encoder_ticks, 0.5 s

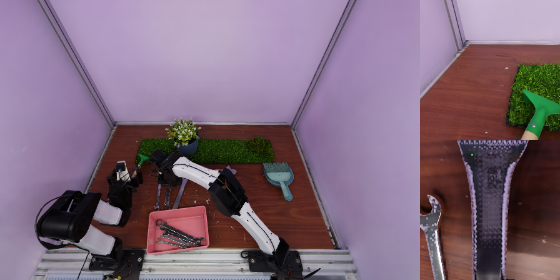R joints 54 141 125 -57 -1 55, 310 142 42, 14 22 -97, 2 -98 -22, 19. L joints -6 90 8 74 -22 4, 344 335 115, 95 28 -14, 27 -96 -12, 93. Camera -132 -65 886, 65 1 -76, 1 -100 -1
2667,3654,3466,1397,2032,2671,19,1985,3071,2138,2889,1802,2097,93

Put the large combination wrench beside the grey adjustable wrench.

2665,3656,3415,1472,2053,2681,0,1985,3071,2138,2889,1802,2097,93
